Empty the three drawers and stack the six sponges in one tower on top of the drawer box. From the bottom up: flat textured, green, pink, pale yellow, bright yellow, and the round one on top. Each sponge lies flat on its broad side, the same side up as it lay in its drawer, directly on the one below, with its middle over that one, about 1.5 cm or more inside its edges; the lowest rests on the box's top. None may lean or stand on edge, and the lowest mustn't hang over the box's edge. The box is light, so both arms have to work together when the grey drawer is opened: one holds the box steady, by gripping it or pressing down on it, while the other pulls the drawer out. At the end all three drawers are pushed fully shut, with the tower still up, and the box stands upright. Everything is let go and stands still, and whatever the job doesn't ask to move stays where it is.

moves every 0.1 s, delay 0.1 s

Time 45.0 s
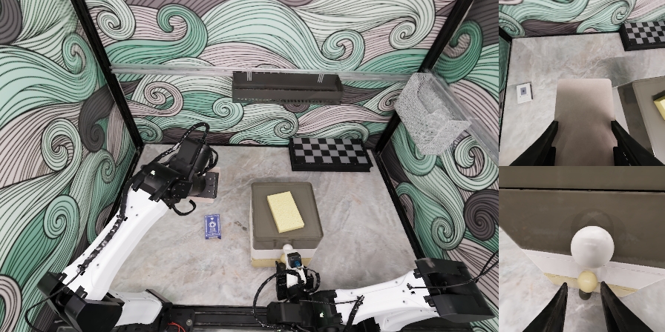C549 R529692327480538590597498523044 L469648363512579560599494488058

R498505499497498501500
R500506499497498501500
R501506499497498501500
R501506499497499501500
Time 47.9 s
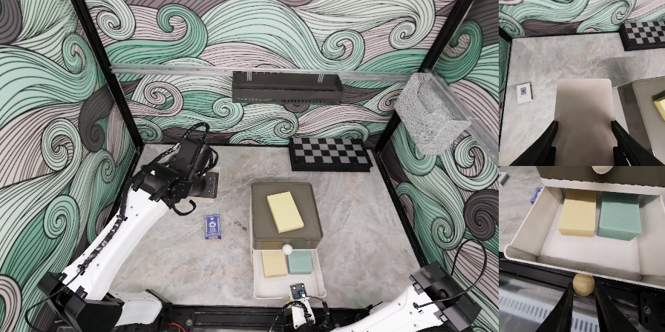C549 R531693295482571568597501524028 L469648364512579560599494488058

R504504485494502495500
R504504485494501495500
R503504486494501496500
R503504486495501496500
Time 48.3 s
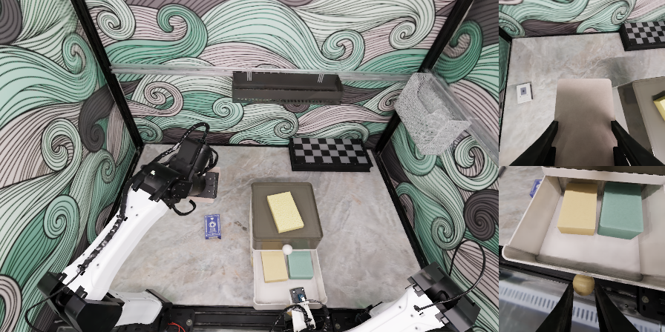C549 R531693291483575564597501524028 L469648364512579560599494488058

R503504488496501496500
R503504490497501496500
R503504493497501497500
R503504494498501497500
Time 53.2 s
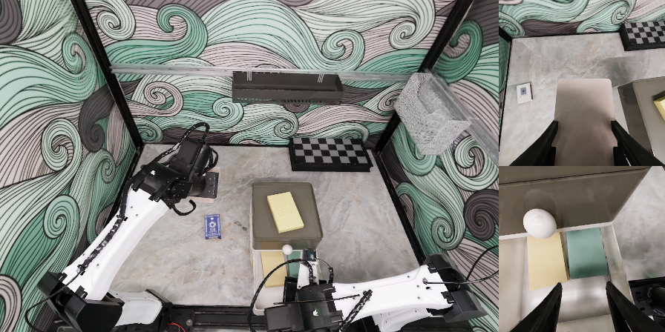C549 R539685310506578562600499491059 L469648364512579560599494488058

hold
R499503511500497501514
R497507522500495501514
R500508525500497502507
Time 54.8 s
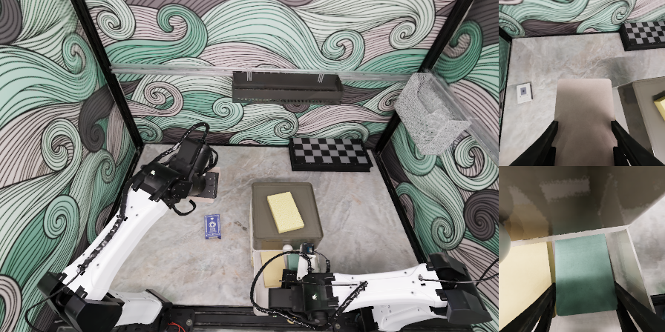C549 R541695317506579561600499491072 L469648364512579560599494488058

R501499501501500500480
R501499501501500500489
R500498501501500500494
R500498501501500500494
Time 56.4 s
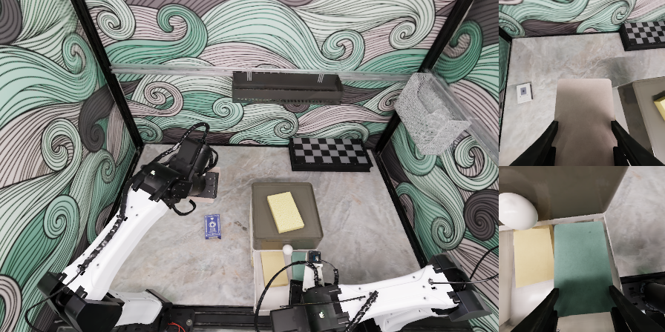C549 R542686307507581558600497491058 L469648364512579560599494488058

R498463482500492512500
R499461488501488516500
R499458494503486519500
R499458497504484517500
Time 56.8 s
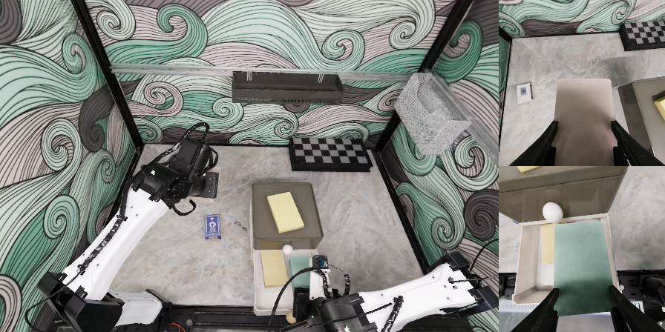C549 R540676301491581558600510501058 L469648364512579560599494488058

R499459497505482515500
R496455498506479512500
R495450501507477510500
R489449507508475506500
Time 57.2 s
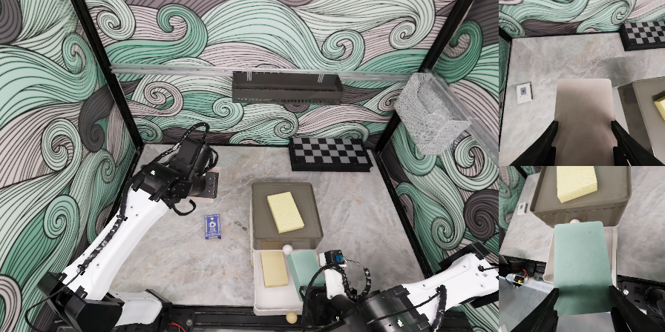C549 R540664300468576557595525519058 L469648364512579560599494488058

R485451511509472502500
R484463522507481499500
R484471529504489497500
R484482520500493497500
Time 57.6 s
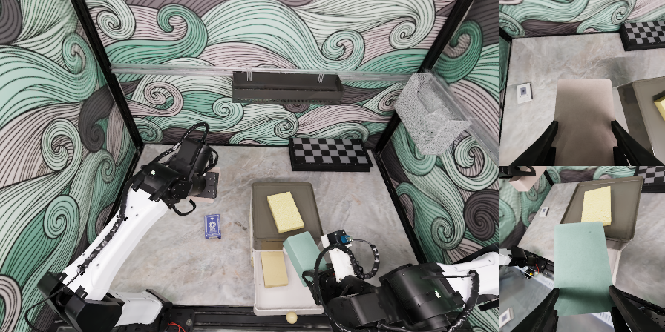C549 R539652306457570557590525536058 L469648364512579560599494488058

R482489520498496496500
R482495524497499494500
R482497531497504493500
R481497534497505494500
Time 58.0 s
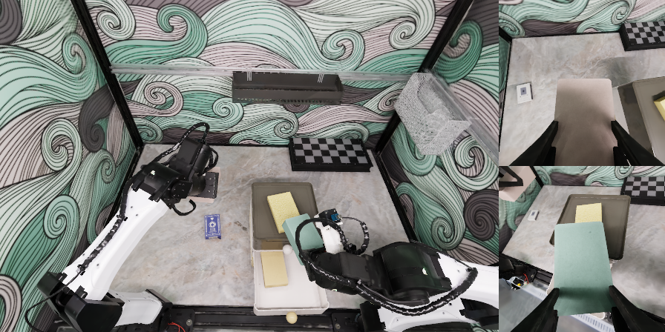C549 R538650318470574560594513531058 L469648364512579560599494488058

R479496534497505495500
R481494533498505496500
R479496532498504498500
R480499529498503499500
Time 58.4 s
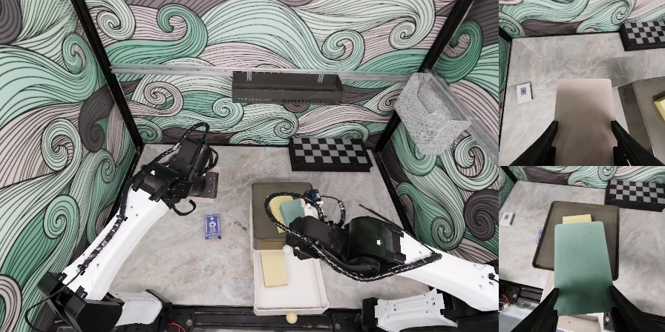C549 R535651331487577562598501520058 L469648364512579560599494488058

R482500526499502501500
R481497520499501503500
R482498516499499505500
R484498513499499506500
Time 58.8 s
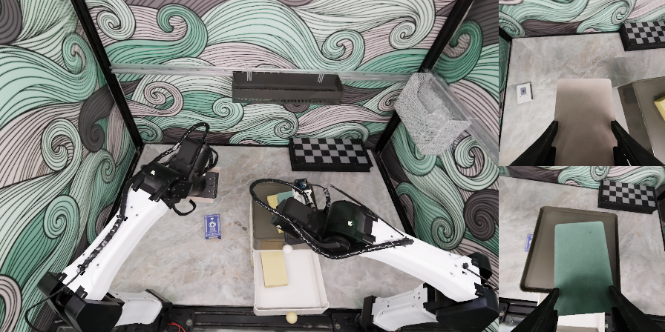C549 R534653339496579562599494514058 L469648364512579560599494488058

R486499511499499507500
R486500509499498507500
R485501509499498506500
R485503508499498506500
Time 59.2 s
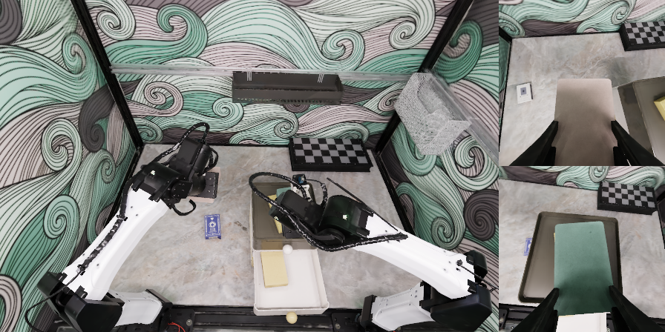C549 R533653343497578562599494512058 L469648364512579560599494488058

R486505508499498505500
R486505507499498505500
R487503505498498505500
R487502503498498505500
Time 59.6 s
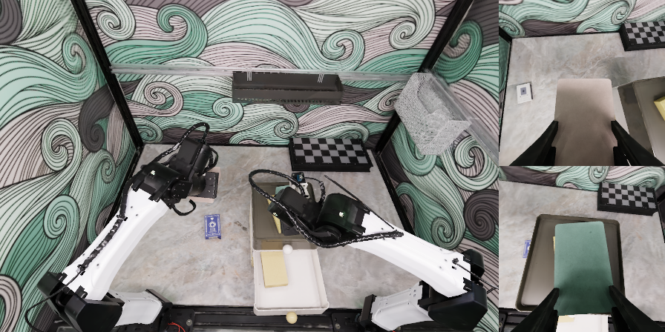C549 R533655345497578562599494512058 L469648364512579560599494488058

R488501501498498505500
R488499501499498506500
R488499501499498506500
R488499501499498506500
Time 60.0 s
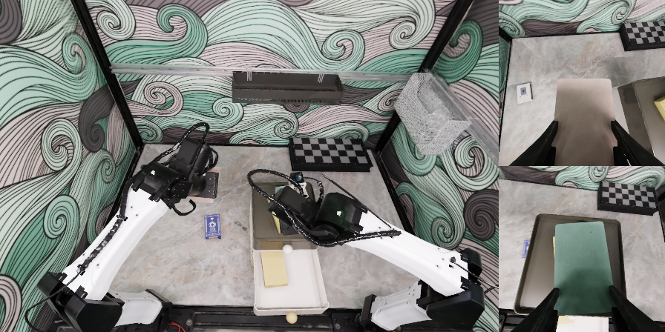C549 R532655345497579562599494512058 L469648364512579560599494488058

R490499501499498505500
R493499500499499503500
R496500500
hold
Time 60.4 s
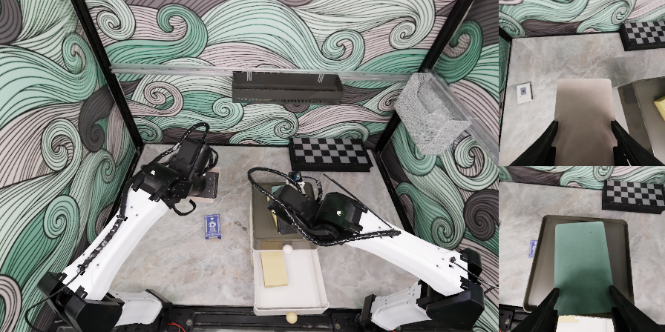C549 R530655346493579561599498513058 L469648364512579560599494488058

R499498500
R500498500
R500498500
R500498500
R500498500
R501498500
hold
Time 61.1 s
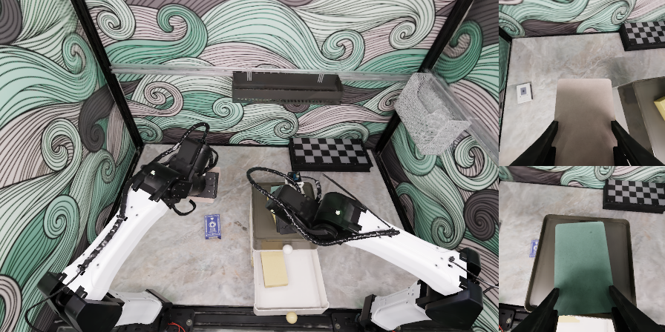C549 R529655346493579561599499514058 L469648364512579560599494488058

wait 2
R499504500500498501500
R497509501500496502500
R500515500499496501500
R506519499498497499500
R505511498
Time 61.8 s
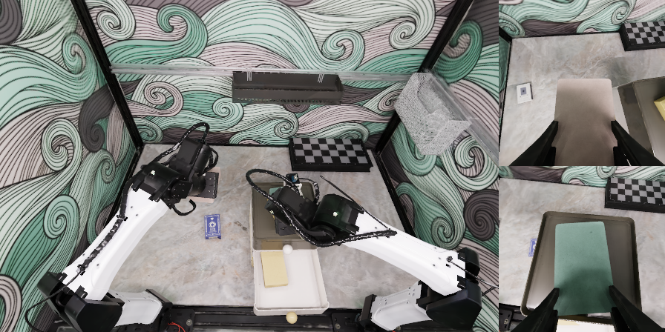C549 R529659346492580560599498515058 L469648364512579560599494488058

R503504498
R502501498
R503501498
R503501498499499501535
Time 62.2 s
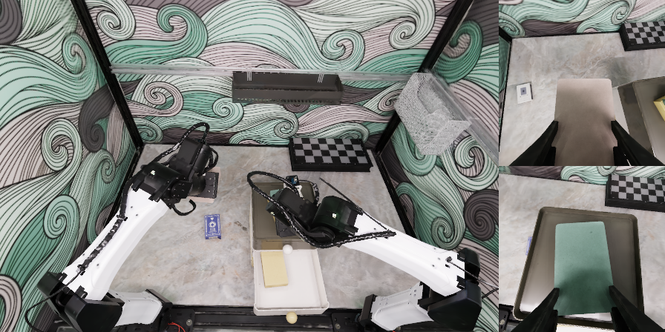C549 R529660346492580559599498516058 L469648364512579560599494488058

R503501498499499501535
R502501499499499501520
R501501499
hold
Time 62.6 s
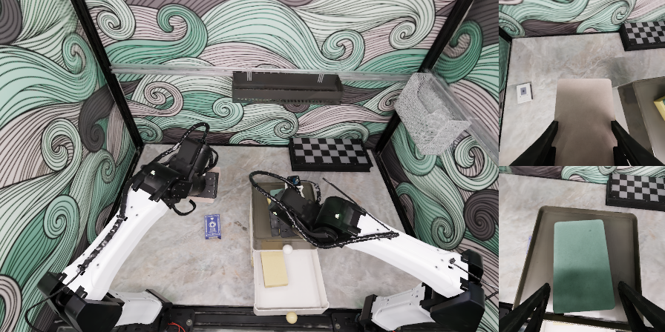C549 R530660346491580559599499517092 L469648364512579560599494488058

hold
R509496489500503498500
R518491478499506497500
R520486466500508498500 L505500496499497500500
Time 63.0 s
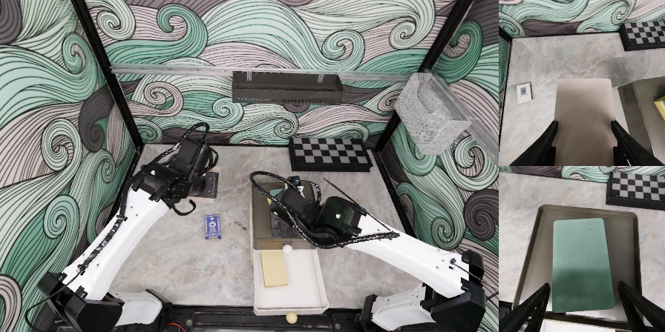C549 R530660345491581558599499517092 L469648364512579560599494488058

R519480460502509501500 L510500492499494500500
R515480471503509502500 L509500492499493501500
R510484471504508505494 L519498490499495501500
R504488469505506507494 L525496488500495501500
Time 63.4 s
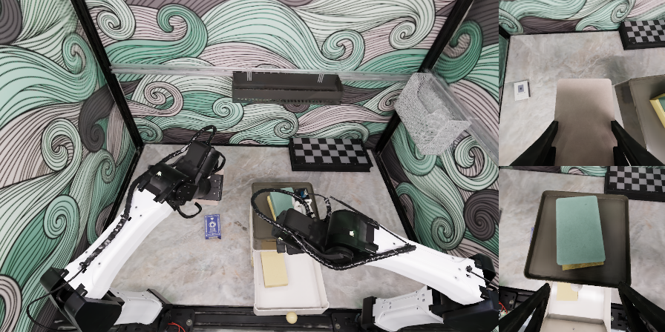C549 R533657332491581557599501514090 L473649362511580560599494490058

R499490462505504510500 L533495486500496501500
R496496464505503510490 L536496484499497501500
R496503470504503509490 L534497485499497502500
R494508474504502507495 L533497485499497502500
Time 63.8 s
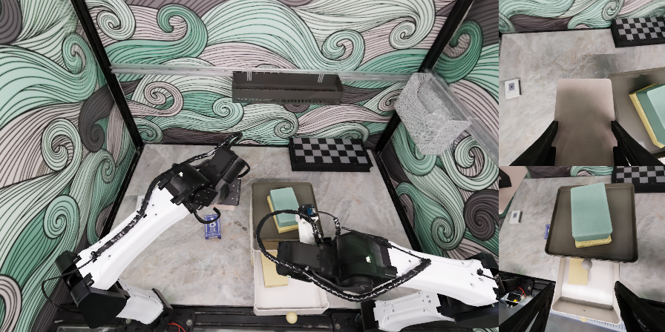C549 R530655319481579558598512517079 L486648357512580559599494488058

R495505483504503506500 L522498488499497502500
R493509487504503505500 L521498488500497503500
R492513489504503504500 L524498487500498503500
R490520487504502502500 L532497486500500503500
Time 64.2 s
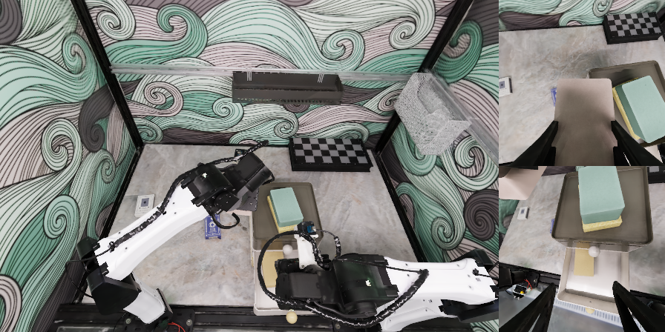C549 R527658311476578558597516518077 L497647353512581558599494487058

R491515490503501501500 L526498487
R490523495503503498500 L524499490500500503500
R490532499503504495500 L525498491500500503500
R489542499503504492500 L533497491501502502500
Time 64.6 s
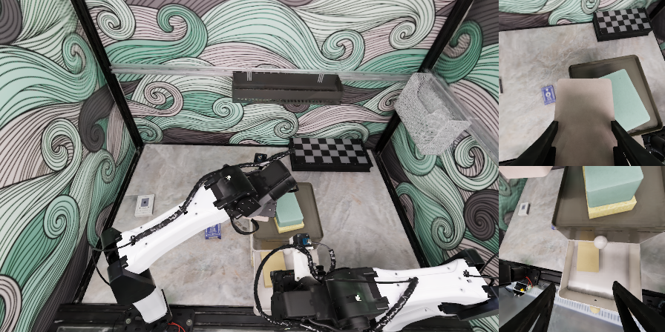C549 R525665308475578558597517518077 L508646349515581557598494483058

R491531499503503494500 L524499492501502503500
R494530501503503494500 L518503497500501503500
R497530503503503492500 L513503502
R500534505504503490500 L514502504501500502500
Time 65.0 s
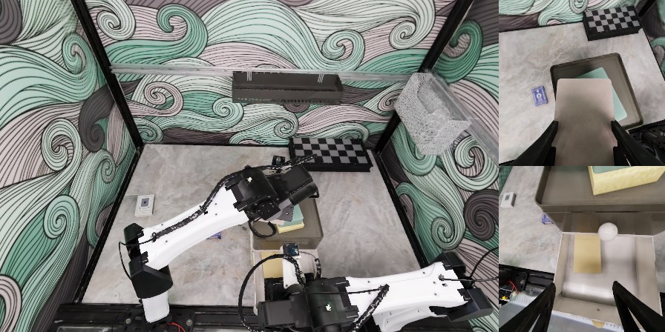C549 R523676307482579559598510516077 L518646347517581556598493479058

R500533505503503489500 L513504503
R500522504503503492500 L508504502
R500512504503503496500 L508504504
R502506503503502497500 L508505505
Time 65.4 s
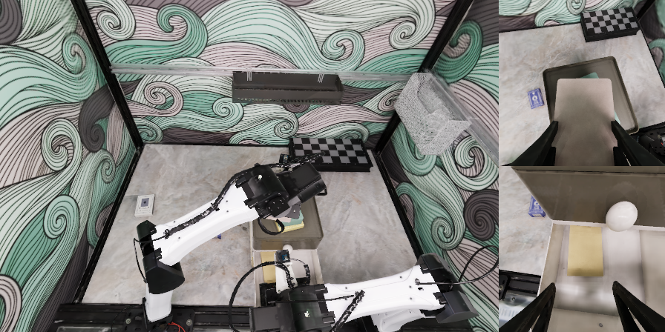C549 R522684308489580560599502515077 L522647349517581556598493480058

R504503503503502497500 L508506506
R504503503503502497500 L508506507
R504502503503502497500 L507505506
R504502503503501497500 L507503506
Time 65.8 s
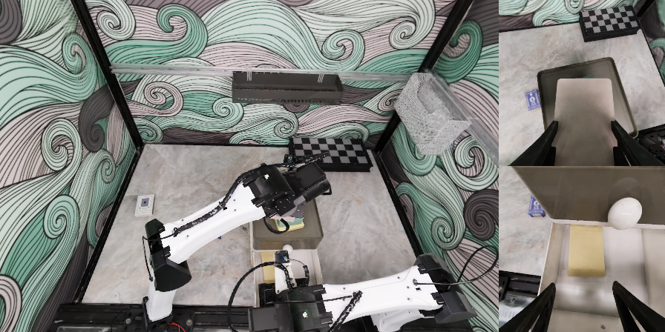C549 R522685307489580560599502514077 L525649351517582556598494480058

R504502503503501496500 L507503506
R504501503502500497500 L508503507
R504500503502500497500 L505503505
R503499502 L503502504
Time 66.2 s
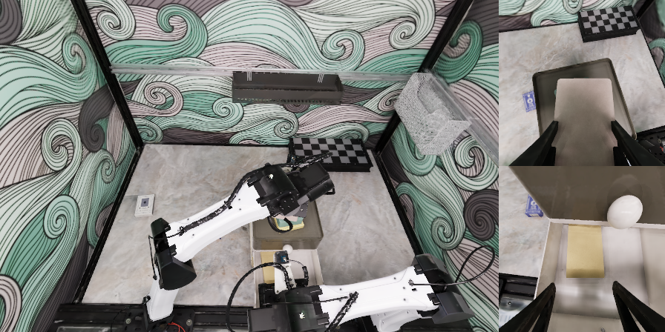C549 R522686308492579561599500514077 L528649352517581556598494480058

R502499501 L500501503
L500500503
L500500503
L499501503
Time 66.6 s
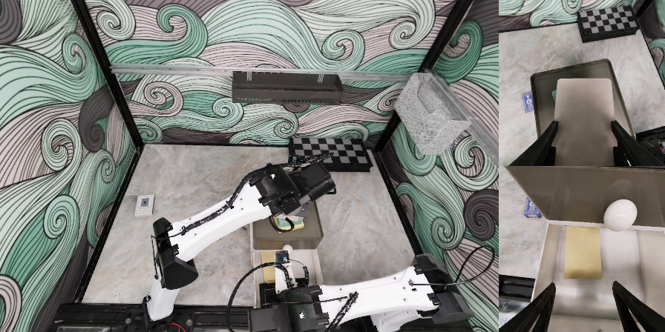C549 R523686308493578562599499514077 L528649352517581556598494479058

L498502502
L498501502
L498501501
L498501501
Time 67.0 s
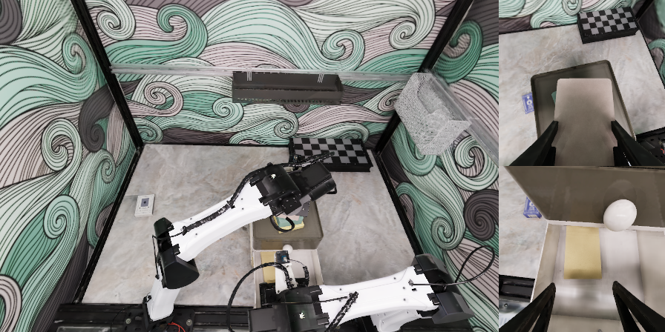C549 R523686308493578562599498514077 L528649352517581556598494479058

L498501500
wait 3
R492503510500498502506 L502504500500500499500
R485507520500496503506 L504507501501500498500
R486511524500498503500 L502511500500500499500
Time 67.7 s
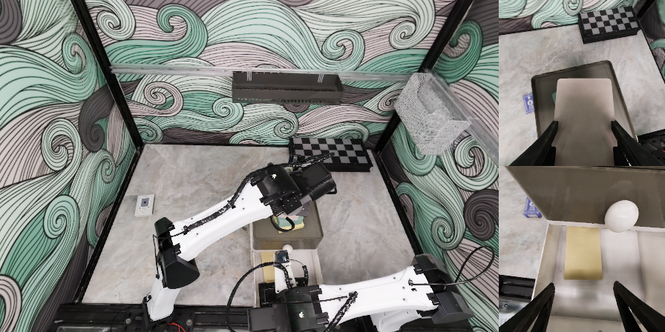C549 R523686310493578562599499514080 L528651353515581556598496480058

R490513521500499503500 L500509498500500499500
R492515511499499503500 L499499497501500497500
R494518504499500503500 L499495497501500496500
R498520501499500501500 L499494497501500497500
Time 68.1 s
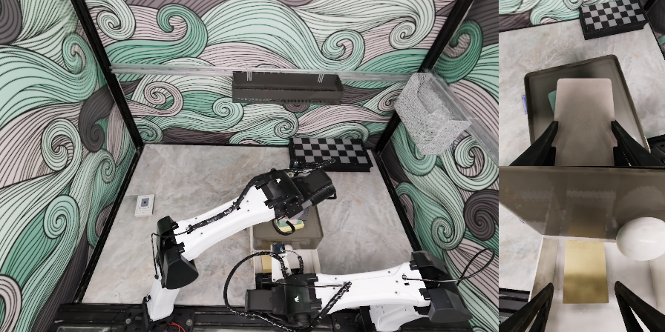C549 R521690316492578562599499513082 L529656353513582556598498480058

R501521500499500500500 L499494497
R500515500 L499494497500500497535
R498508500 L499494496500500497535
R496503499 L499494497500500497520
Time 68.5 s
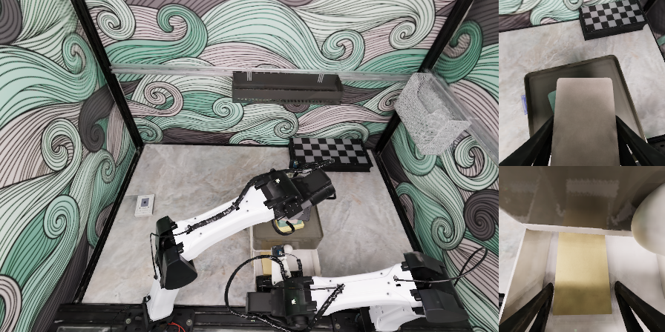C549 R522695316494578562599497513082 L528656353513582556598498480081

R497503500 L500494497
R498503500 L501495498
R498503500 L502498498
R499502500 L497495489499500500500
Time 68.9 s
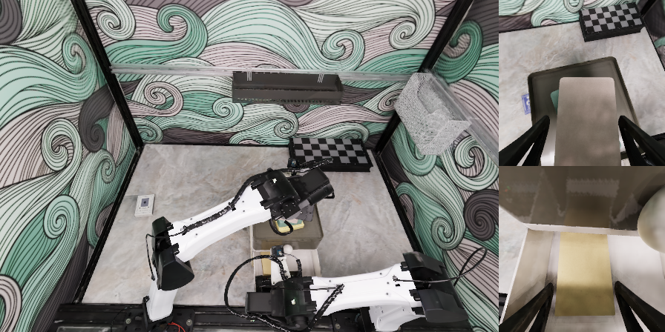C549 R522696316493578562599498513082 L528654353515581557598496480091

L491491480499500502500
R500501499499500500469 L486487481499501501500
R500501499499500500469 L484483485500503500500
R500501499499499500484 L472484498501503500500
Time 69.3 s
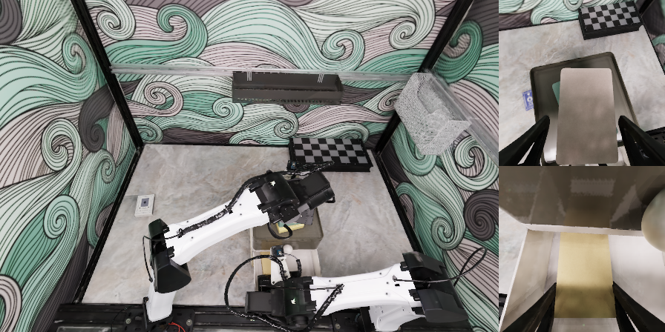C549 R522696316493578562599499513062 L527651349516581556598495479091

R500500499499499500495 L463490506500504502500
R500500499499500500495 L466496509499504503500
R504495498499500498495 L467496512500503502500
R508491497498501497505 L469498512500504501500
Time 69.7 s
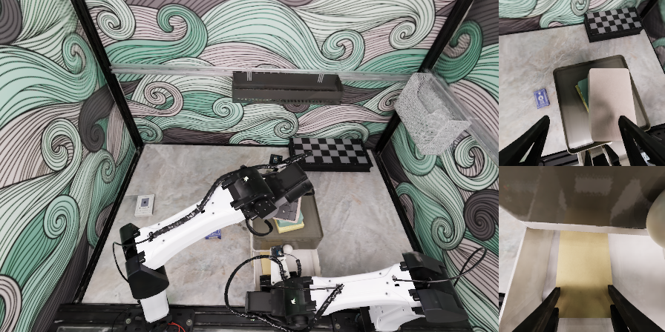C549 R522696316493579562599499513056 L515646350517580557598495479091

R511486496497502496500 L464499513499503501500
R510485496498502497500 L472498511
R508484490496502499500 L473497511
R507485484494502500500 L472500512499503501500
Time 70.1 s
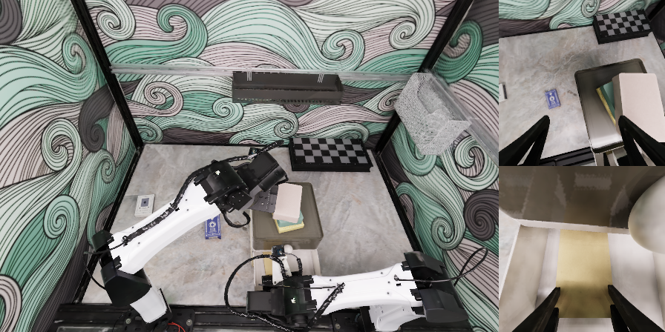C549 R524695315497580560599494513056 L503645353516580557598495480091

R506484479492503501500 L466502515499503501500
R504485481493503501500 L473501513
R505484481493503501500 L475500512500504500500
R506483480493503500500 L474499513500505500500
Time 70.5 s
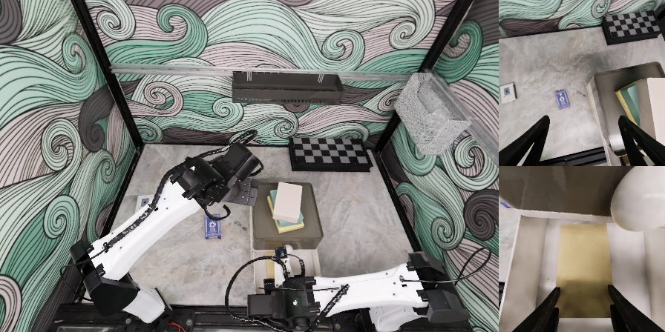C549 R525693311499584555599494511056 L491645357515581557598495482091

R506481476493502500500 L468501516499504500500
R505483480494502500500 L476500513499504500500
R506479486498502500500 L477500512500505500500
R507475491501502500500 L476500513500505500500
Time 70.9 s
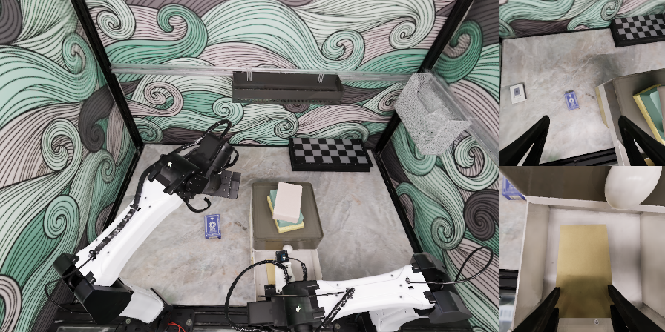C549 R526689305499587549599495511056 L479644362514581557598494483091

R506469492503502501500 L468501516500504500500
R506473495503502501500 L475499514500504500500
R503466494505500504500 L491500508500506500500
R499459493507498507500 L504500504500507499500
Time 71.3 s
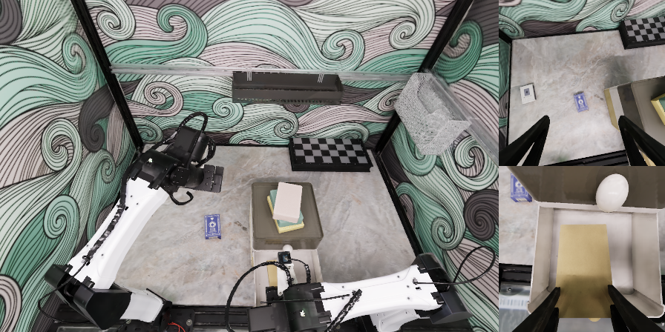C549 R526683302499587549599495510056 L467644365512581557599495485091

R494449491509496510500 L507500503500506499500
R497457496509498509500 L506500503500504499500
R500457500509495510500 L505500503501503499500
R502455502508491510500 L505500503
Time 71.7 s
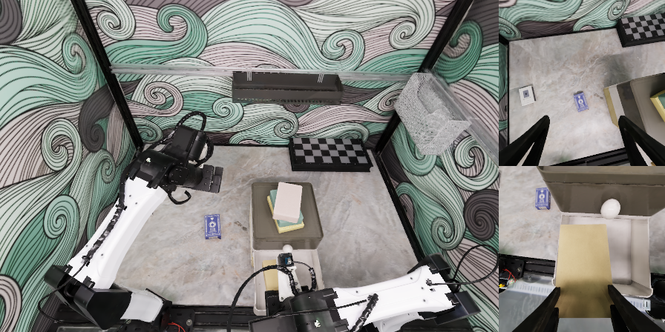C549 R523673298490585552599503515056 L468644365515581556598495482091

R500452501507490511500 L504500503
R498446503508486512500 L503500502
R499446504509483511500 L502501501
R500454505510484508500 L501501501
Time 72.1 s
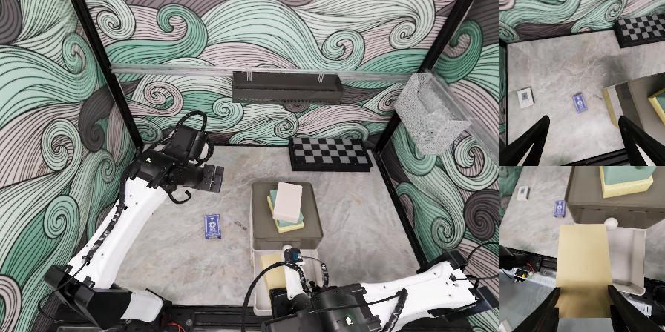C549 R522663297477582553597513523056 L469644366516581557598494480091

R499452509510482507500
R498451513510480506500
R497459512508484505500
R500463522506489503500
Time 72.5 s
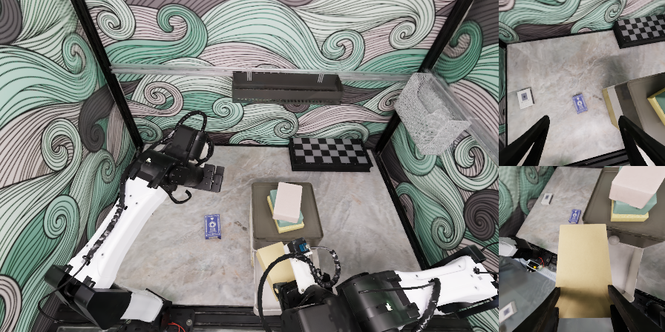C549 R522651299463577552590516540056 L469644366517581557598494480091

R502469529504492500500
R503477537503497497500
R505482538501499495500
R504487537501500494500
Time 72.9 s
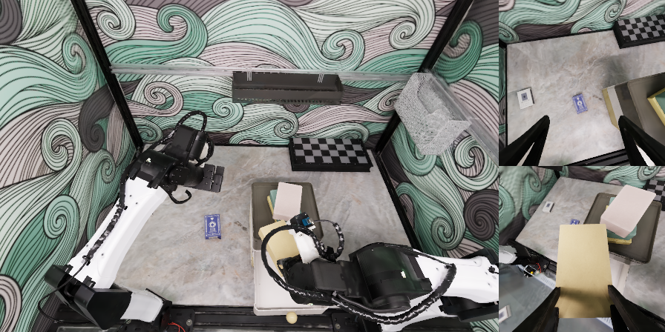C549 R524643311463575554589512544056 L469644366517581557598494480091

R503491538500502494500
R501496538500504493500
R501496539500505493500
R499495528501503496500
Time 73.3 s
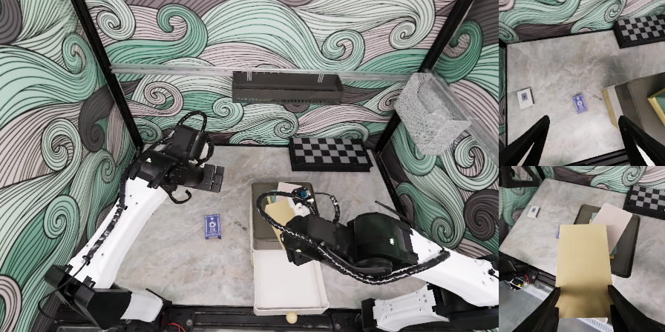C549 R527641325473578557593505537056 L469644366517581557598494480091

R500496528501503498500
R500496526501502499500
R498496529502503500500
R494495524502502501500
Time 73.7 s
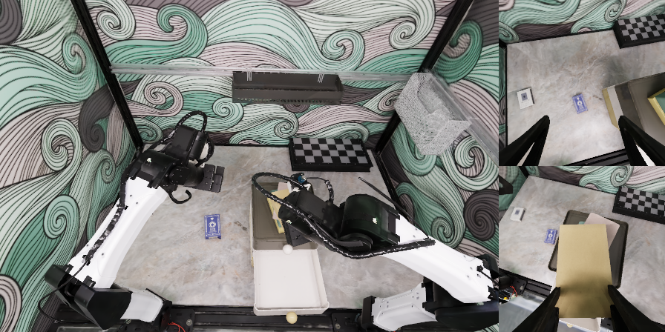C549 R529643335483580558595499531056 L469644366517581557598494480091

R493496519502501503500
R494496516502500504500
R495496514502500504500
R495499511501500503500
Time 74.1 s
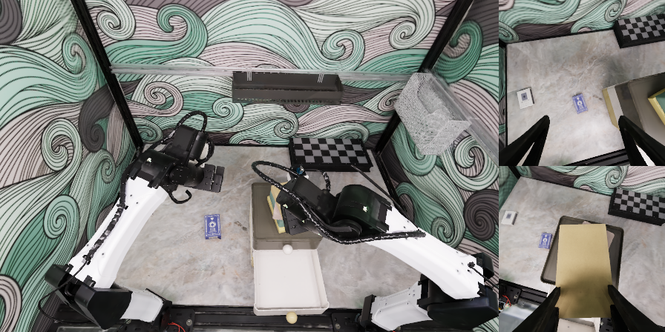C549 R530643341486580559596497528056 L469644366517581557598494480091

R495501509
R496502509
R496502509501500502500
R496501509
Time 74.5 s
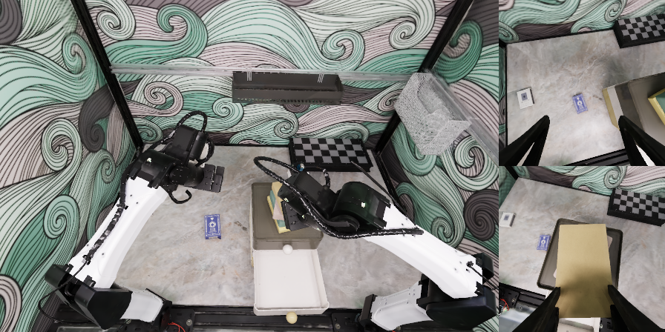C549 R531645344486580558596497527056 L469644366517581557598494480091

R495499507501500503500
R494498505501500503500
R494497503501499503500
R494497502501499503500
